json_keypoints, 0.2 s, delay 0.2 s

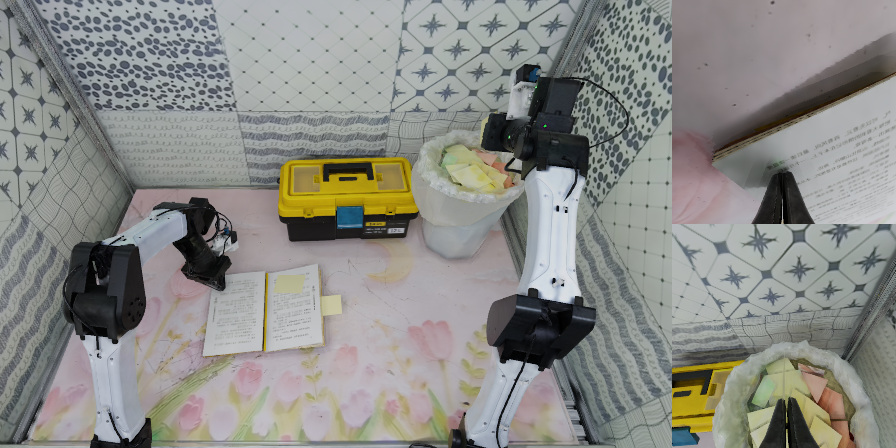R 531 -382 399, 88 3 -47, -2 -99 -10, 0. L 389 223 26, -12 -20 -97, -34 -91 23, 0. Camera -111 -64 884, 63 0 -78, 0 -100 0
{"right": {"points": [425.1, -385.5, 455.2, 531.2, -371.8, 399.9, 530.8, -392.0, 397.7]}, "left": {"points": [402.5, 247.0, 142.8, 385.1, 214.0, 28.3, 391.9, 232.2, 23.7]}}

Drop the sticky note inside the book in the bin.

{"right": {"points": [438.0, -390.9, 443.4, 541.9, -358.1, 386.4, 542.5, -412.0, 382.1]}, "left": {"points": [402.3, 242.2, 129.5, 381.8, 209.8, 15.3, 388.6, 228.0, 10.7]}}
